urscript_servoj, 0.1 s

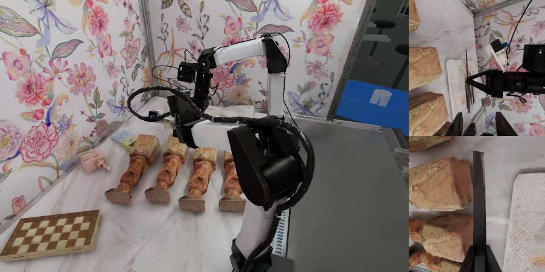R joints 12 99 84 -67 -13 15, 332 -194 144, 9 24 -97, -1 -97 -24, 13. L joints -39 87 60 3 24 -66, 314 -40 237, 39 -84 -37, -7 -43 90, 38. Camera 11 595 675, 28 -75 -59, -94 -34 -1
servoj([0.2153, 1.7258, 1.4654, -1.1613, -0.2192, 0.2561]) # right
rq_move(220) # right
servoj([-0.6837, 1.5253, 1.0489, 0.0592, 0.4189, -1.1510]) # left
rq_move(152) # left

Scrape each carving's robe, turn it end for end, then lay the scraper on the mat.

servoj([0.2979, 1.5628, 1.4208, -1.1474, -0.3036, 0.0975]) # right
rq_move(255) # right
